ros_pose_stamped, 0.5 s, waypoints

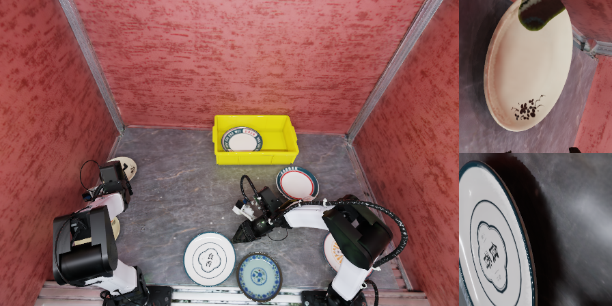R 185 0 32, -27 73 -63, 38 -52 -77, 28. L 378 454 94, 68 39 -62, 53 31 79, 31. Camera -114 56 883, 63 -2 -78, 2 -100 4
right_pose: {position: {x: 0.1847, y: 0.0001, z: 0.0319}, orientation: {x: -0.870, y: -0.237, z: 0.039, w: 0.431}}
right_gripper: {position: 0.0275}
left_pose: {position: {x: 0.3780, y: 0.4541, z: 0.0944}, orientation: {x: 0.450, y: 0.779, z: 0.377, w: 0.221}}
left_gripper: {position: 0.0315}

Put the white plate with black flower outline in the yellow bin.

right_pose: {position: {x: 0.1837, y: 0.0217, z: 0.0068}, orientation: {x: -0.866, y: -0.249, z: 0.007, w: 0.434}}
right_gripper: {position: 0.0284}
left_pose: {position: {x: 0.3777, y: 0.4542, z: 0.0941}, orientation: {x: 0.451, y: 0.778, z: 0.377, w: 0.220}}
left_gripper: {position: 0.0303}
